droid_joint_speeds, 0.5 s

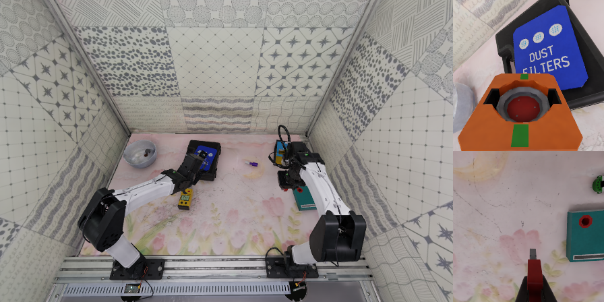R joints 0 84 73 -69 0 0, 288 -307 150, 17 0 -99, -1 -100 0, 11. L joints -37 96 63 -17 -31 11, 393 119 127, 74 7 -67, -37 -79 -48, 38. Camera -106 -40 878, 63 -1 -78, -1 -100 1

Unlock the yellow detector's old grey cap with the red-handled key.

[0.00, 0.00, 0.00, 0.00, 0.00, 0.00, 1.00, -0.39, 0.17, -0.06, 0.36, -0.34, -0.38, 0.72]
